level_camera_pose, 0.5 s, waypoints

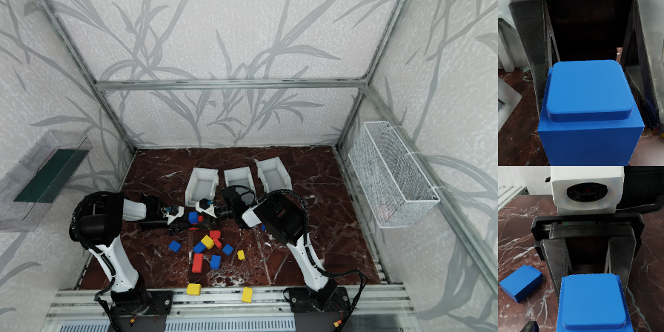R -218 817 383, -96 23 -14, -14 5 99, 50. L -244 845 389, 95 28 11, 11 0 -99, 31. Camera 886, -1 78 63, 100 1 0
R446704346404523486486505599050 L439711347595528511511500401031

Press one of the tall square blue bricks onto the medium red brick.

R458693344408532478476500597050 L439711347595528510511500401051
